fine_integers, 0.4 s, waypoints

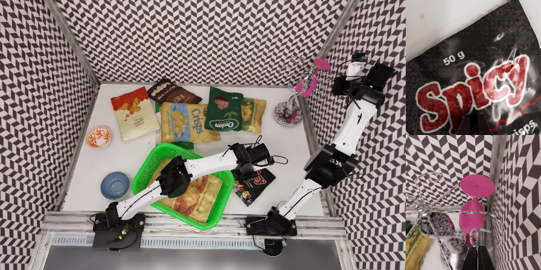R 496 -540 335, 86 2 -51, 1 -100 -2, 0. L 219 -233 27, 8 -32 -95, -97 -24 0, 6. Camera -140 -19 1000, 49 0 -87, 2 -100 1
49636,-54029,33460,-27142,-17,-15409,0,21903,-23263,2674,22943,-17890,3806,591

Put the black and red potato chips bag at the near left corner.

49636,-54029,33460,-27142,-17,-15409,0,25039,-25248,13219,21442,-16857,6668,340
